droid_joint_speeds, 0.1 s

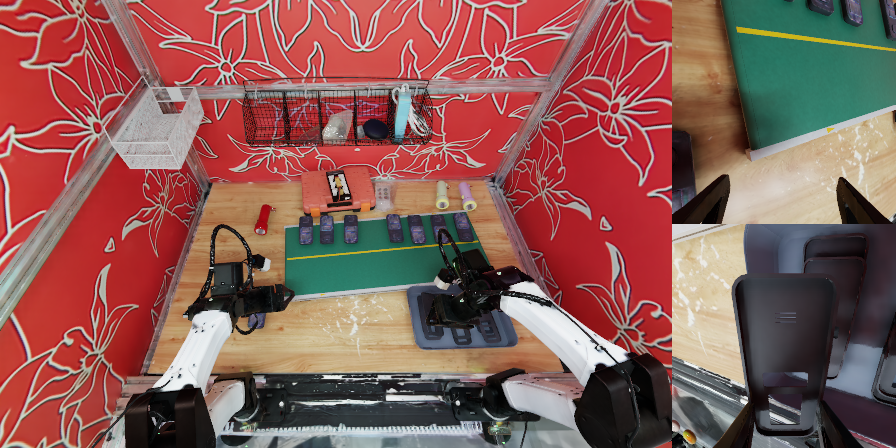R joints 18 71 45 -59 -22 17, 175 -182 86, -2 41 -91, 1 -91 -41, 46. L joints 5 62 31 -29 31 -3, 252 235 84, 46 -49 -74, -14 -86 49, 76. Camera -99 63 864, 61 2 -79, 0 -100 -2

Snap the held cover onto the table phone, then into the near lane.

[-0.10, 0.17, -0.06, 0.38, -0.70, 0.02, 0.99, -0.20, 0.40, 0.20, 0.18, 0.56, -0.38, 0.17]
